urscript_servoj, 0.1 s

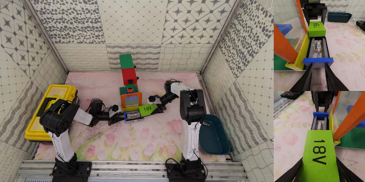R joints 7 127 90 -65 -49 -107, 355 -131 58, -23 74 -63, 95 30 0, 66. L joints -19 111 35 35 52 35, 303 59 40, 19 -91 -38, -98 -20 -1, 31. Camera -120 -50 883, 60 2 -80, 2 -100 0
servoj([0.1153, 2.2233, 1.5790, -1.1401, -0.8618, -1.8693]) # right
rq_move(73) # right
servoj([-0.3312, 1.9378, 0.6173, 0.6059, 0.9121, 0.6133]) # left
rq_move(169) # left

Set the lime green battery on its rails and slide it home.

servoj([0.1156, 2.1973, 1.5339, -1.1193, -0.8643, -1.8682]) # right
rq_move(186) # right
rq_move(172) # left
